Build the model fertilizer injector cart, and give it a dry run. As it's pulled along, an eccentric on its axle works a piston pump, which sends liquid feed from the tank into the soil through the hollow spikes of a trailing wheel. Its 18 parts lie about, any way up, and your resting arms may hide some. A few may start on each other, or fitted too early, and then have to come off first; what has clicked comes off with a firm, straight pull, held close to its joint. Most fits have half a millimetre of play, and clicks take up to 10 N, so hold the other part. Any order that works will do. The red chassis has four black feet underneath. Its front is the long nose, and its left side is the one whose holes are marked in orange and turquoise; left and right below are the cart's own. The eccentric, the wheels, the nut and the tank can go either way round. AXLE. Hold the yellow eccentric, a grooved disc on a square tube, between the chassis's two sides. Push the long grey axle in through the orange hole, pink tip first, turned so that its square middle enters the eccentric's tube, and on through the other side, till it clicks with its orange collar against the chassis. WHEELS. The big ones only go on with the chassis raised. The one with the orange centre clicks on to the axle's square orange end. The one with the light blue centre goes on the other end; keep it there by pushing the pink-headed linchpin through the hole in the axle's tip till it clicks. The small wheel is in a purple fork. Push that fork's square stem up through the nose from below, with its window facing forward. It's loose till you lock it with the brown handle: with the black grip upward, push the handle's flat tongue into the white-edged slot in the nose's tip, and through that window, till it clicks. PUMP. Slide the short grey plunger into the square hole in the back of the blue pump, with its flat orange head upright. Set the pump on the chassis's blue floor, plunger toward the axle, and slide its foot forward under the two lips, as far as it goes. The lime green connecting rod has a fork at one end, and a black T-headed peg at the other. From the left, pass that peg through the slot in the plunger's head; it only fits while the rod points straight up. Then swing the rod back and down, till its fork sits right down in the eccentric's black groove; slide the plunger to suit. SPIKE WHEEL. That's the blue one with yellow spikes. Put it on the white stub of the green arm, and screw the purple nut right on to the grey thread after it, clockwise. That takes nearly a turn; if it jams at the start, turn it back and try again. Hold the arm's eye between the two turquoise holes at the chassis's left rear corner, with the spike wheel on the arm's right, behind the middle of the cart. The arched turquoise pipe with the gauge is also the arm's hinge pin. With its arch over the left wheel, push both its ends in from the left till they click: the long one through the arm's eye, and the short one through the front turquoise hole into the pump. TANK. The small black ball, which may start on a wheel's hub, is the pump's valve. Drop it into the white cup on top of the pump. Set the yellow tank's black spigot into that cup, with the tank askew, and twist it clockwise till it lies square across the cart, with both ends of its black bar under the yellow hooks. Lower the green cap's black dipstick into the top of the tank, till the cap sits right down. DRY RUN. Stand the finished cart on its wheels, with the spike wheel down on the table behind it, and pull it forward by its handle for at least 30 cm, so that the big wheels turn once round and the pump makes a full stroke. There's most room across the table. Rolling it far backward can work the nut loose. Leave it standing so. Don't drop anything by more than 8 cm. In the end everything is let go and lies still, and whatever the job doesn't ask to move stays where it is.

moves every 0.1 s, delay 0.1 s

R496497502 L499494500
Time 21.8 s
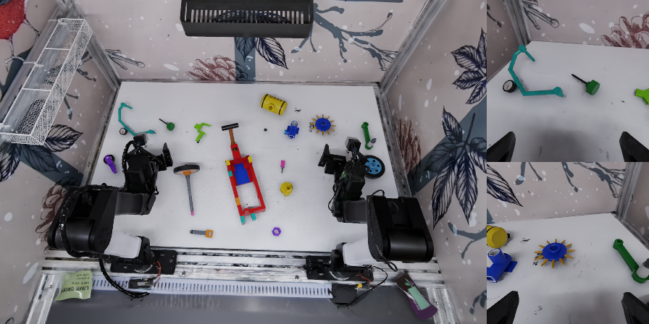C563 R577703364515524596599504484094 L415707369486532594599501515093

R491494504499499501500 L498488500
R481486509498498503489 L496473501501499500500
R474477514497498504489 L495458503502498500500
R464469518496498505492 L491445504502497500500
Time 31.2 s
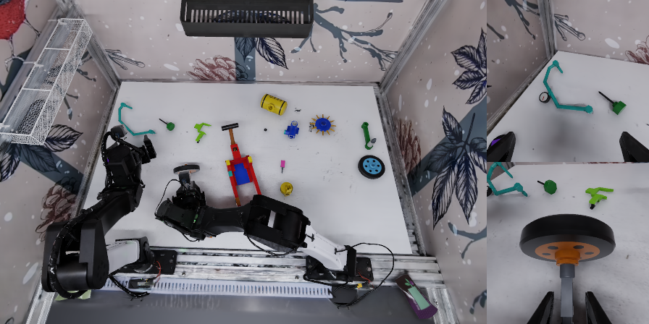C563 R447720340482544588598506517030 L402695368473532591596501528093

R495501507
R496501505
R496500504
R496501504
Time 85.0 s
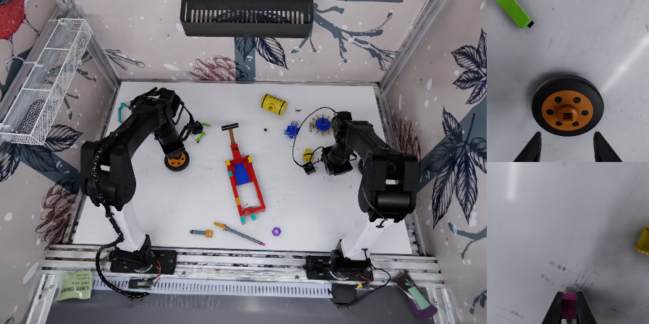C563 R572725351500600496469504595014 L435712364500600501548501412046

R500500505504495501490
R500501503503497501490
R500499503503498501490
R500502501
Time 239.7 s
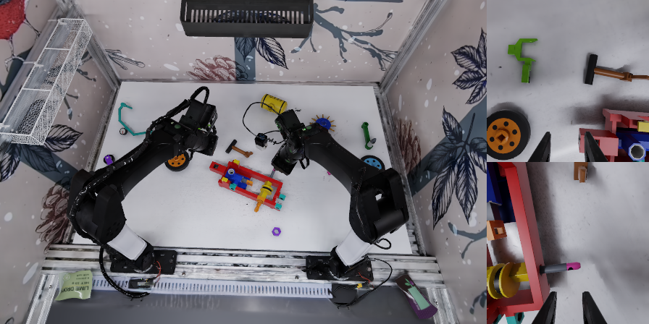C563 R524708350478596514554500584025 L464698367513590542594501467030

R500502500 L490525520489506499500
L488529527488505499500
L489527519490504499500
L489528517489504499500
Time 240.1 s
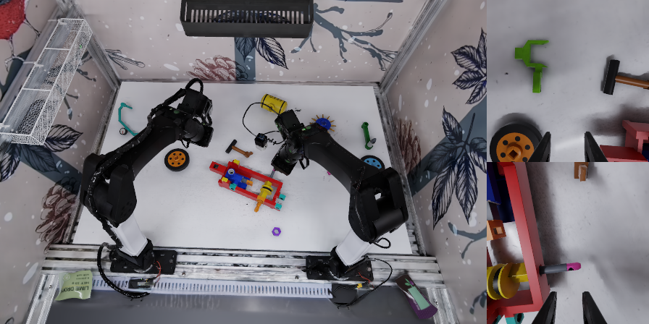C563 R524709350478597514554500584025 L459704375512593534594501466030

L491526515489505499500
L491525520490504499500
L488526517490503499500
L492522507491503498500
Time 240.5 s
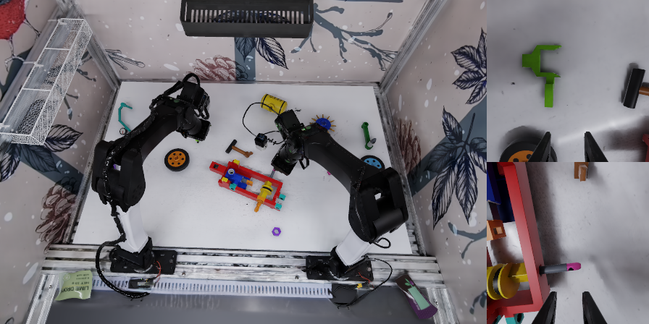C563 R524709350478597514554500584025 L456708382510595528594501465030

L496519505492503498500
L497518504492503497500
L497518506493503497500
L496520505493502497500
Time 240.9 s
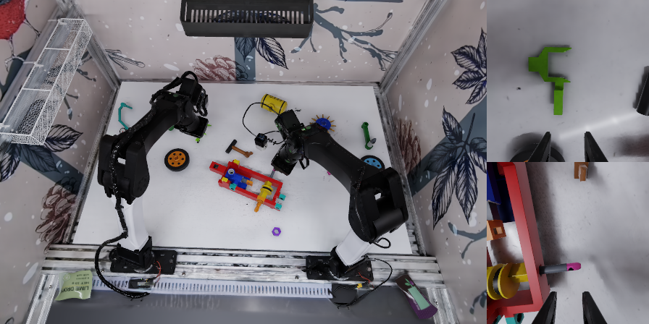C563 R524709350478597514554500584025 L454710385509596525593500465030

L496520503493502497500
L498518504493502497500
L498518504493503497500
L498517504494502497500
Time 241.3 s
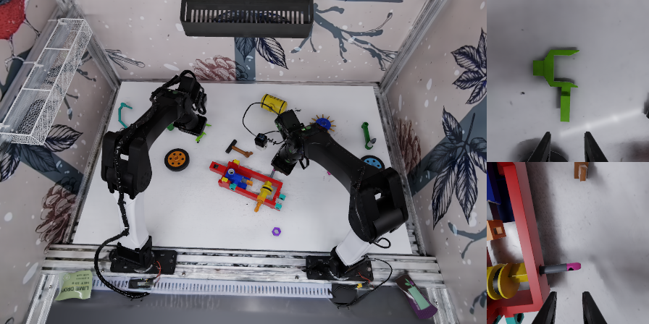C563 R524709350478597514554500584025 L452712387508597522593500464030

L498517500494502497500
L500516498494502497500
L501514498495502497500
L502514498496502496500
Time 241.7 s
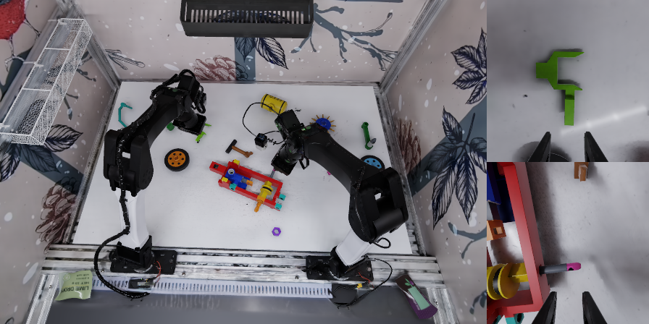C563 R524709350478597514554500584025 L452713388508598521593500464030

L501514498496502496500
L501514498496502496500
L501513498496501497500
L501510499497501498500
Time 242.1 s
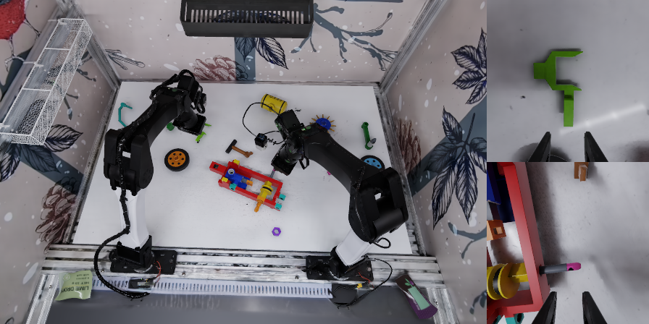C563 R524709350478597514554500584025 L452715387510598518593497463030

L502505499
hold
hold
hold
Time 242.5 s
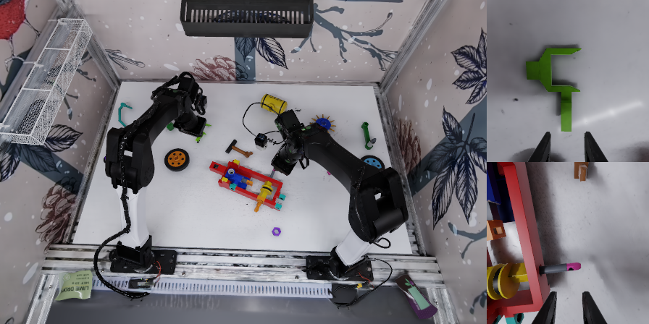C563 R524709350478597514554500584025 L452716387511598516593495463030

hold
L500503501
L500508502
L501514503
L501519502
L501521501
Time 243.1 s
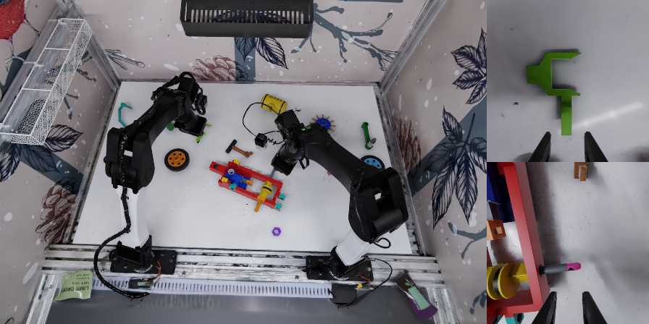C563 R524709350478597514554500584025 L452718388512598518593496463030

L501517500
L501514501
L501512501
L501514501
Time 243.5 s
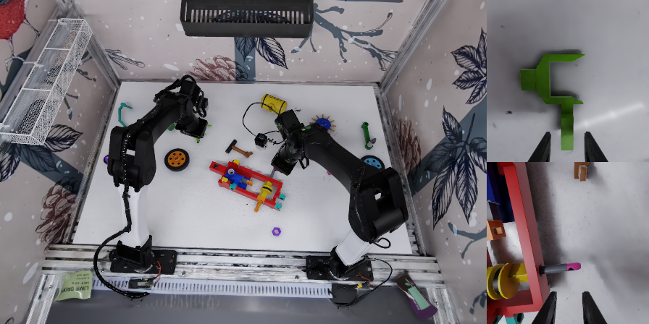C563 R524709350478597514554500584025 L453721389512598518593496462030

L501515499
L501514499
L501513499
L501510499
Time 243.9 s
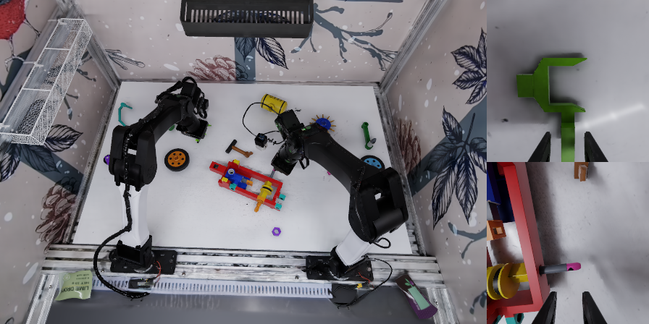C563 R524709350478597514554500584025 L453724389512598518593496462030

L501508498
L501507497
L500507497
L500506497
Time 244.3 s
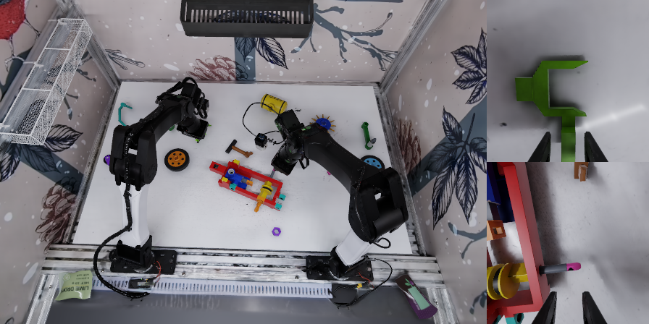C563 R524709350478597514554500584025 L453725390512598518593496462030

L500504498
L500502499
hold
hold
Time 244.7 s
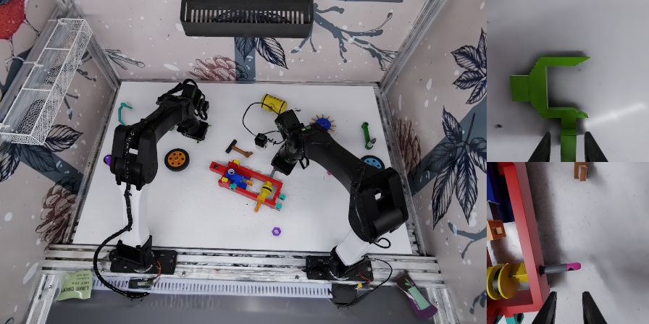C563 R524709350478597514554500584025 L453726389511598517593496462030

L499500500500500501471
L499500500500500501471
L499500500500500501489
L500499500500500500490
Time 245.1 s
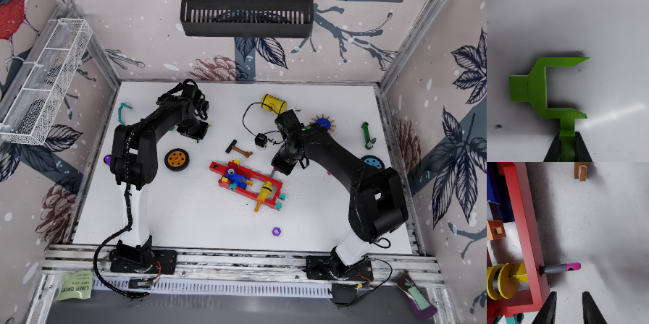C563 R524709350478597514554500584025 L453726389511598517593496463012

L500500500500500500490
L500500500500500500490
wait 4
L500494500
L499489500
L501480496503501501490
L503472493507503502490
L505467487513506503490
L509462484519509503490
L513458488525512503490
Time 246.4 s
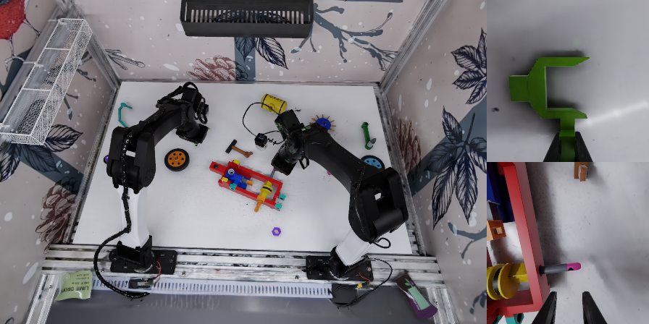C563 R524709350478597514554500584025 L452725382508598518592500460012

L515457495529513503490
L515459499531514503490
L514462500531514503490
L514461500531514503490
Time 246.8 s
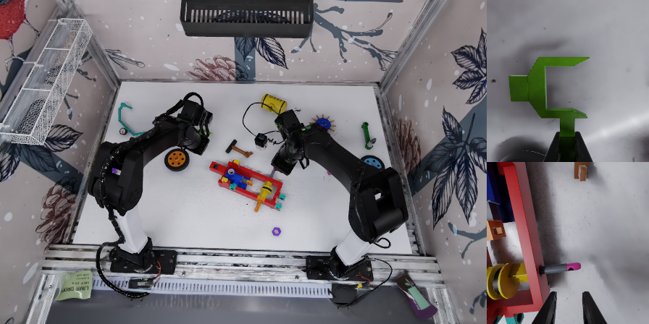C563 R524709350478597514554500584025 L455719374508593537585512450012

L514459501532513502490
R497497501500500502500 L515457500533513502490
R493494502499499504500 L515457499533513502490
R484487503498498507500 L516456499532513502490
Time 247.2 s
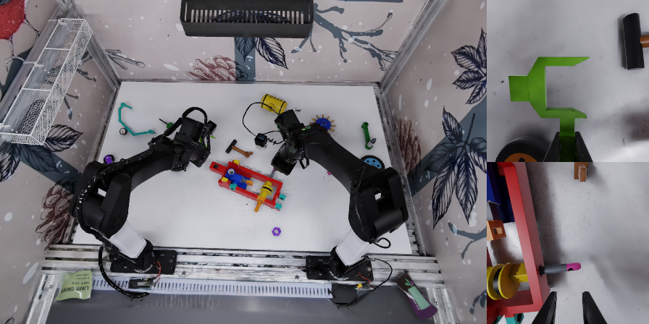C563 R523708350477596514554501584025 L457715367511583555577527443012

R478481504497497510500 L516456500532513502490
R471476503495495514500 L515457501530511501490
R468473501493494516500 L513458501528510501490
R473478498493495514500 L511461504524507500490
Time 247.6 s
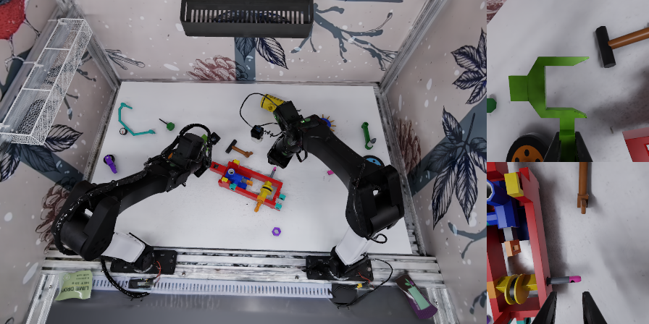C563 R516701354466593512551508586025 L459710362516571569569542441012

R471478497492494515500 L511462504522507499490
R469477496491493516500 L511464503521507499490
R470479497492494515500 L510467502519506498490
R466478498492493516500 L510467501519506498490
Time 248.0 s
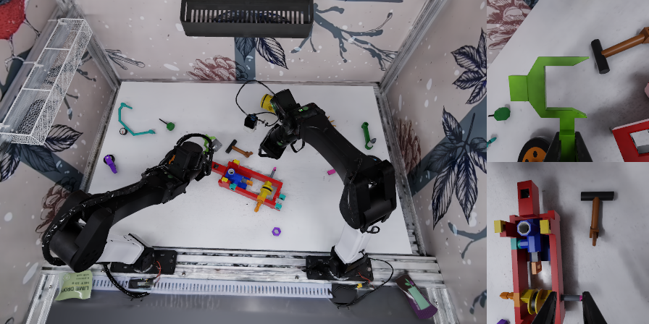C563 R508693357452587506545518587025 L461707360520562576564550442012

R463478497491492518500 L510466500519506498490
R468483496492493515500 L509468501517505498490
R464485495492492517500 L510468501517505498490
R461485496491492519500 L510468500517505498490
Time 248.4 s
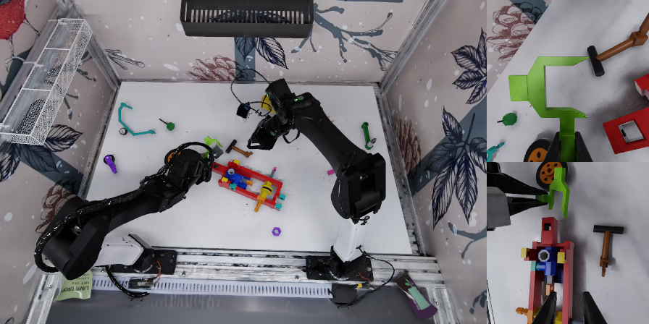C563 R499688359439579499537529588025 L462705358523556580561556444012

R467488497493493516500 L508471500515504497490
R467488498493493516500 L508471500515504497490
R468488498493494516500 L508471501515504497490
R466486500494494517500 L508473500515505497490
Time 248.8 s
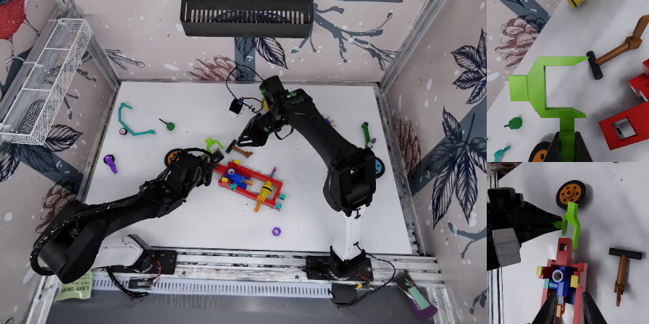C563 R490685361429570492527538588025 L463704356525551582558561445012

R475490497495495513500 L507473502514504496490
R478491497496496512500 L507474502513503496490
R480490499497496511500 L508474502513503496490
R479490500497496511500 L508475501513503496490
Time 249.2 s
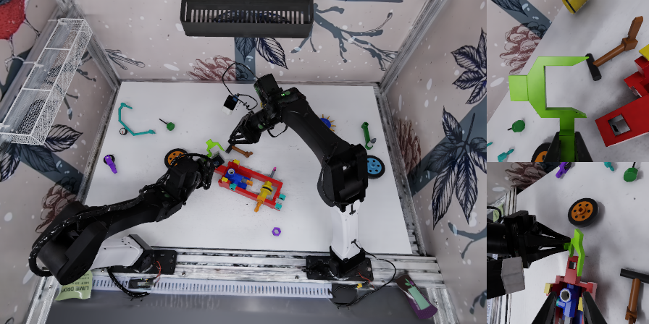C563 R484684361422561487520544588025 L463704355527547584556564446012

R480492500498496510500 L507476501512503496490
R482494499497497509500 L507476502512503496490
R485494498498497507500 L507476503511502496490
R488494499499497506500 L508478501513503496490
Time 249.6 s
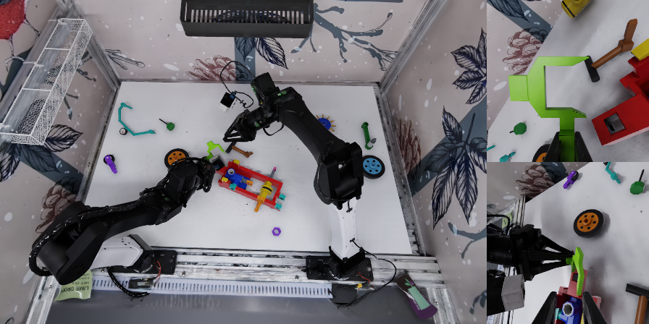C563 R480683362419556484515547587025 L464704354528544585554566448012

R491495498499498505500 L508480499514504496490
R493496497499498504500 L508482498513504497490
R494498497499498503500 L507480501511503497490
R495499497499498503500 L508476504511502496490
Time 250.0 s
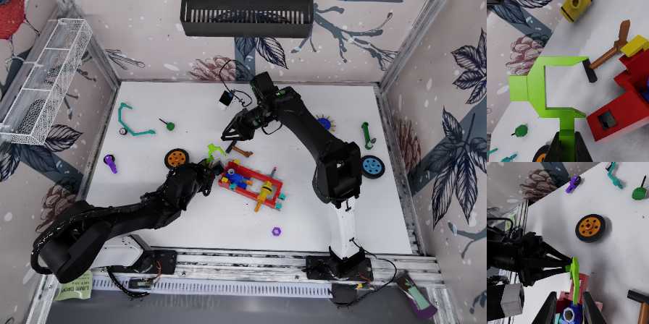C563 R479682363418554484514547587025 L464705353531540586552568449012

R495499498 L506477504510502495490
R497500499 L505480503508501496490
L505482503507501496490
L505482503506501497490
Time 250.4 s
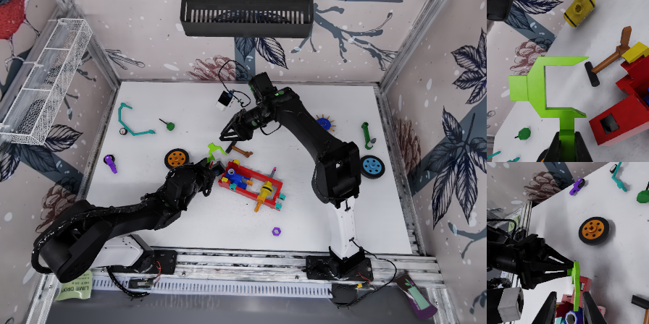C563 R478681362417552482511548587025 L465704353531537587553569451012

L505484503506501497490
L504486502505501497490
L502489502504501498490
L501493501
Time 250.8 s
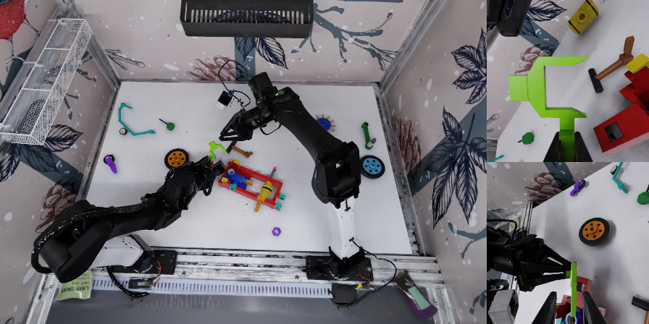C563 R478681362416552482511548587025 L466700354533533589554570454012

L500496500
hold
hold
L500502500
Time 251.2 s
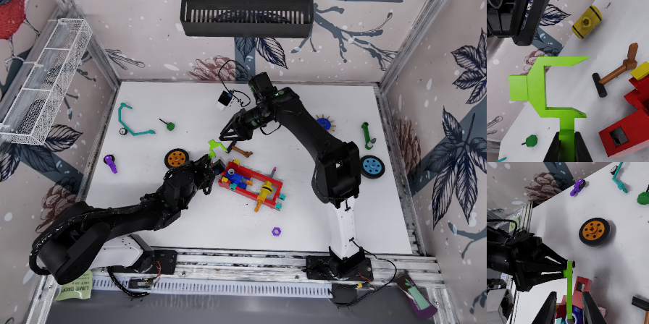C563 R478681362416552482511548587025 L466699354533531589555571455012

L500502500
L500502500
L500502500
L500502500
L500502500
L500502500
L500502500
R496502499 L500502500
R493504498501500499500
R488507497
R485508497
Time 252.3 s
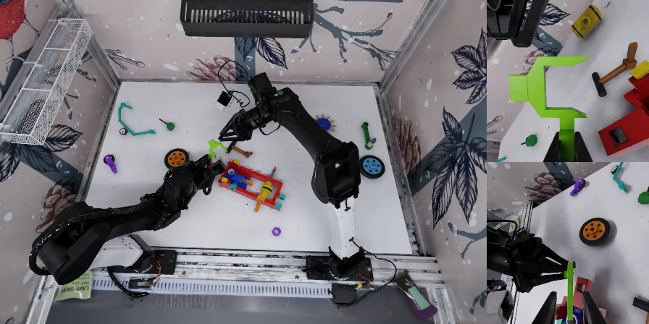C563 R477682361416552482511548587025 L466699354533531589554571455012

R486508499503500500500
R490506501
R492505503
R493503503503501500500
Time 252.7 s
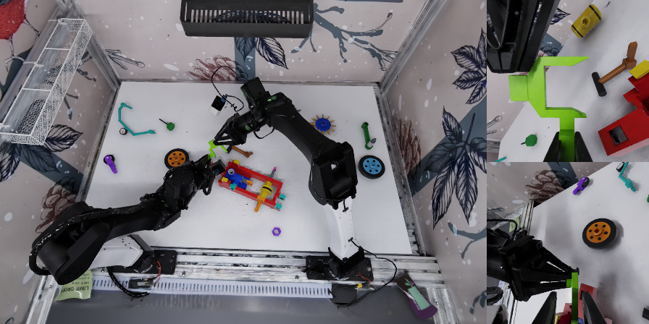C563 R473684360417552481510548587025 L466699354533531589554571455012

R491503502
R492504501
R493506501
R494506502
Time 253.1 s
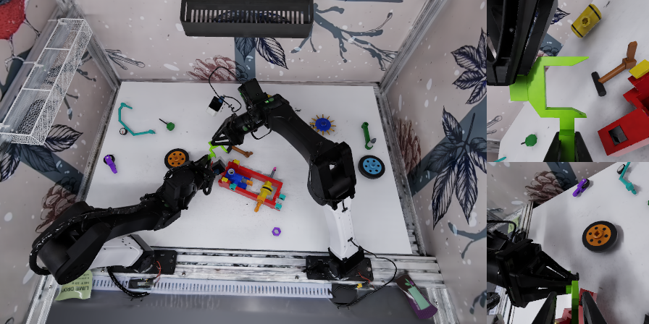C563 R471685360416551481509548587025 L466700354533532589554571455012

R496504503
R497502503
R498501503
R498501502
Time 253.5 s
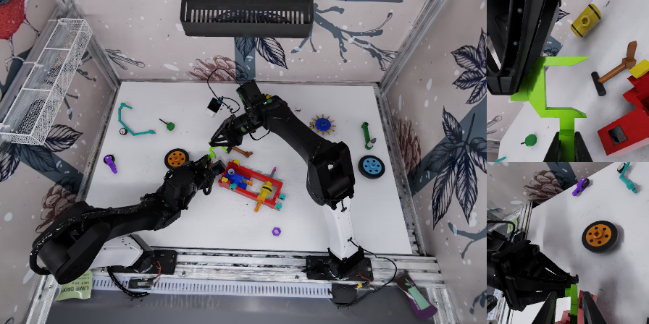C563 R470686360416551481510548587025 L466700354533532589554571455012

R498501502
R499501502
hold
hold
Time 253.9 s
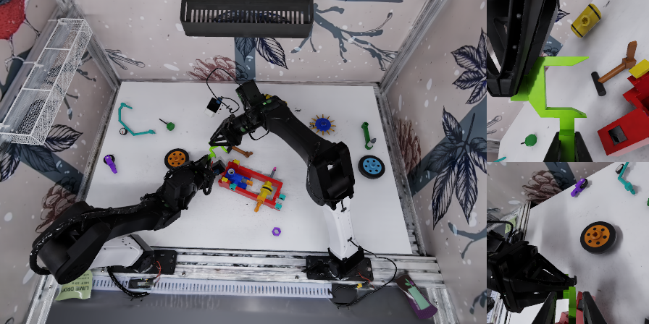C563 R470686360417552482510546588025 L466700354533532589554571455012

R500500501500501499474
R500500500500500500474
R500499500500500500492
R500499499500500500495
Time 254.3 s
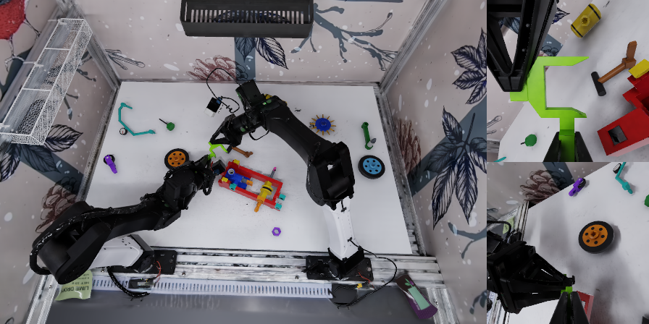C563 R470686361417553483511546588005 L466700354533532589554571454012

R500499499500500500495
R500499499500500500495
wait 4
L500499500500500499518
L500499500500500499518
L500499500500500499515
R500497500
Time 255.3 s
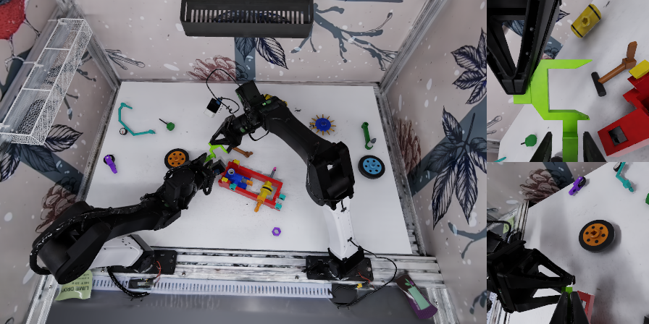C563 R470687360417553483512547588005 L466699354533532589554571455028

R500497501
R500497501
R500497501 L499498495
R500497501 L497495491
R500497501 L493490483
R500497501 L491489475
R503496499501500497495 L486487474498498502500
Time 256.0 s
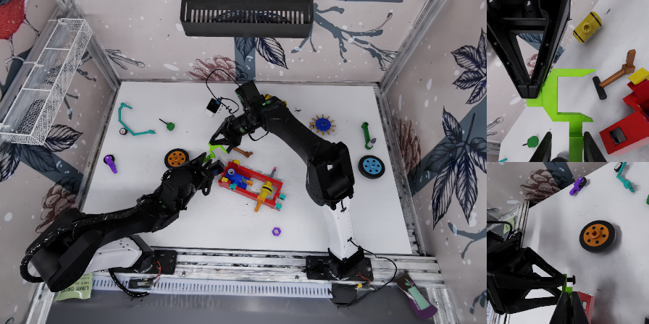C563 R470687360417553483511547588005 L466694350536529589556570455028

R505494496502500494495 L481488477497496503500
R508489492503500490495 L476490487494493506500
R510486489504500486495 L474486496493491507500
R510488489503500488495 L479488501494492506500
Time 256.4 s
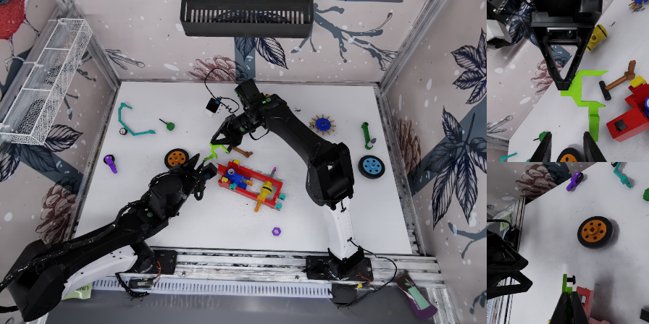C563 R471685359421559484516544588005 L462684346535527590558569457028

R513488486503501485495 L472489504495490505500
R517490484502501482495 L464494506494487506500
R515487486503501484495 L467496506495488505500
R515487486503500484495 L464496508496487504500
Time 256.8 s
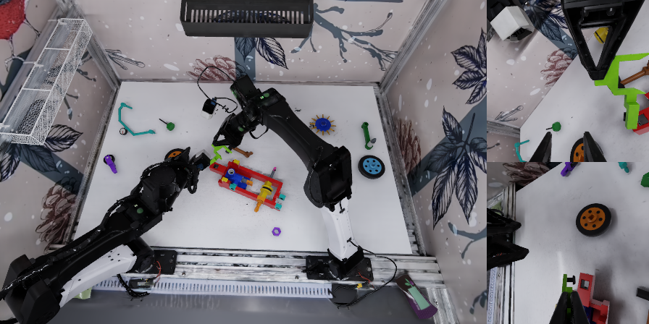C563 R473681356430570487522538590005 L454677349525529593561569462028

R517496485502501482495 L459502509497485503500
R518499486501501482495 L457505510497485503500
R518506485501501480495 L457505510498484502500
R519511485500502478495 L457505511498484502500
